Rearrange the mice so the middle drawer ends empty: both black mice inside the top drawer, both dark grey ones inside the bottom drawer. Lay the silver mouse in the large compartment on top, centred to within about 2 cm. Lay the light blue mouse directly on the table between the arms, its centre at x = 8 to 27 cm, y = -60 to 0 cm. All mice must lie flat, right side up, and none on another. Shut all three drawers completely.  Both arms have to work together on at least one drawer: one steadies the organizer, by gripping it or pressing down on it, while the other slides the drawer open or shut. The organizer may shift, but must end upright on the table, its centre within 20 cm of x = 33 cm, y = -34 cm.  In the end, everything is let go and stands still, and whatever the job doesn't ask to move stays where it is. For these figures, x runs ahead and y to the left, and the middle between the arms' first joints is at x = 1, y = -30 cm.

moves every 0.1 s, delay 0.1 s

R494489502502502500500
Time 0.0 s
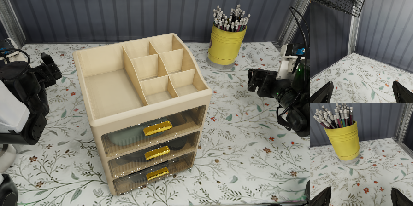C545 R586598384501523597600509497088 L414586374456502590587477544088

R487479505503503501500
R473461507507502501500
R466445511511502501500
R462440509512502502500
R463442506510502502500
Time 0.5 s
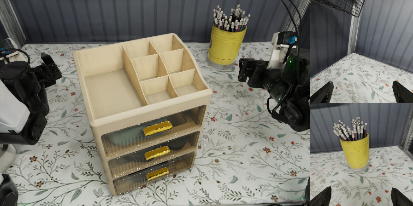C545 R575587386498515599600509501088 L414586374456502590587477544088

R465445498508502504500
R466445492508502505500
R466446486507502507500
R466447483507502507500
R469447477505502508500
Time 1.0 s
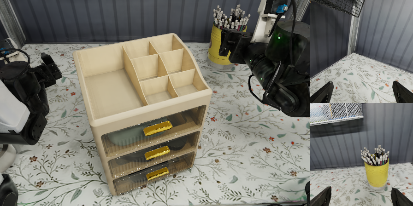C545 R557564383492501600599513507088 L414586374456502590587477544088

R472447472505502510500
R477447466504501511500
R479449463502501511500
R483453459500500512500
R486456455499500512500
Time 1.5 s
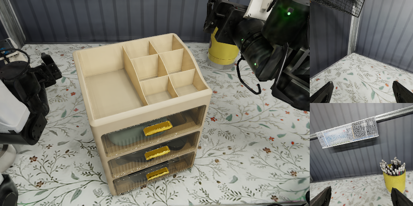C545 R542542370487492599596525515088 L414586374456502590587477544088

R492461451496499512500
R496464448495498512500
R503471452493498510500
R507480457492499508500
R509487461491499506500
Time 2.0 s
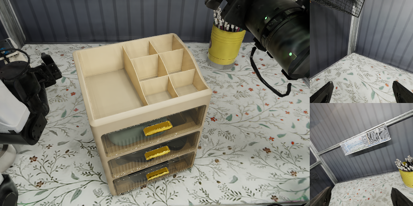C545 R535526349479490597588542523088 L414586374456502590587477544088

R506492461491495503500
R504494460492492502500
R503495459493491502500
R504498473495495501500
R501504475495495498500
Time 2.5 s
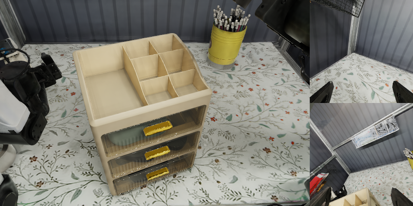C545 R534521331465497594580551532088 L414586374456502590587477544088

R495512474496493494500
R488514465496489493500
R493511476498493494500
R493515480499495492500
R491521480500495491500
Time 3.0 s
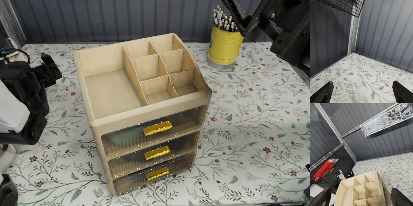C545 R529525319452503588578548541088 L414586374456502590587477544088

R485526474501492489500
R488522480501494491500
R489525482502495490500
R490530482502494489500
R487536478502493487500
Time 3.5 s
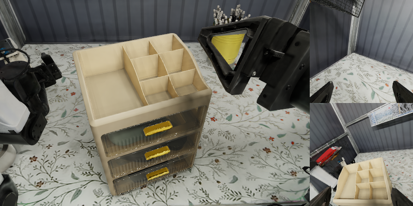C545 R522533310443508582577539550088 L414586374456502590587477544088

R490530483502495488500
R491533485502495488500
R493537486502495487500
R492542483502494486500
R494536486501495488500
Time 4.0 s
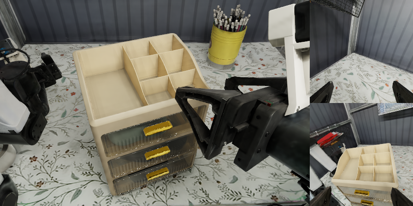C545 R517546303439515578578525557088 L414586374456502590587477544088

R496538488501496487484
R498540490501496486484
R500540491501497486492
R500537492501497487500
R502531494501498489500
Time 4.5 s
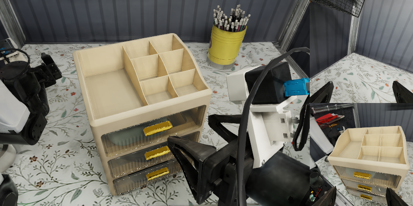C545 R514559298438523575578512561072 L414586374456502590587477544088

R503526496501499491500
R503522497501499492500
R503519497501499493500
R504516498502499494500
R504511498502499495500
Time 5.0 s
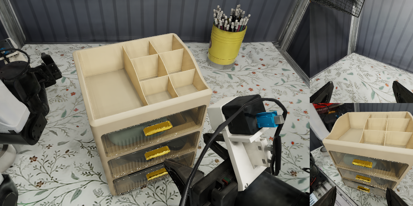C545 R513569296440529574578504562072 L414586374456502590587477544088

R504510499502499495500
R503510499502499494500
R503512499503499494500
R503513499503499493500
R504510500503500495500
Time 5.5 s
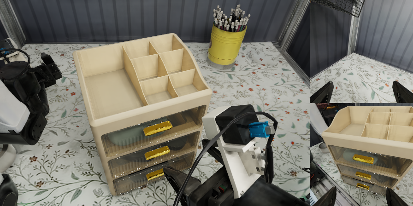C545 R513572295440531574578501563072 L414586374456502590587477544088

R504506500502500496500
R504504500502500497500
R504503500502500497500
R504502500502499497500
R504502500502499497500
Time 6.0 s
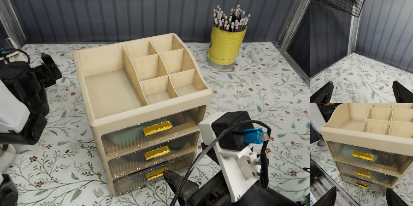C545 R513574295441532574578499563072 L414586374456502590587477544088

R503501501
R503501501
R502500501
hold
hold
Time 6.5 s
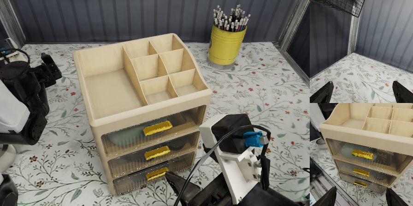C545 R514574295441532574578496563072 L414586374456502590587477544088

hold
R496496507499507502500
R492493514499515503500
R484491518499520503500
R480489520499523504500
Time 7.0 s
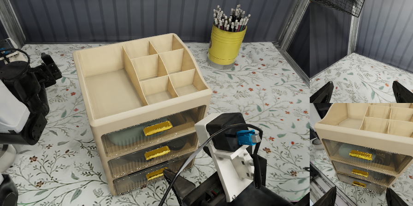C545 R512575297447533578582495558072 L414586374456502590587477544088

R478490520500519504500
R476491520501516504500
R483495524502510502500
R487497526503506501500
R494498522503503500500
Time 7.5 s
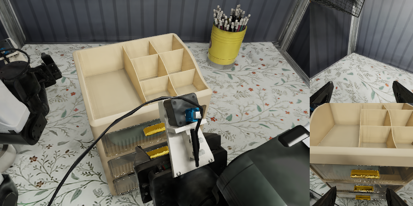C545 R504574304464534587592498539072 L414586374456502590587477544088

R498498517503502500500
R498495509
R497495505
R498495504
R499496504
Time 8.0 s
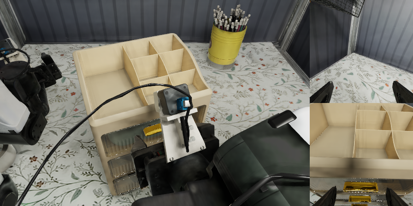C545 R504574309466534588593495537072 L414586374456502590587477544088

R499496503502501502486
R499495503501501502486
R500495503501501502492
R500495503
R500496502
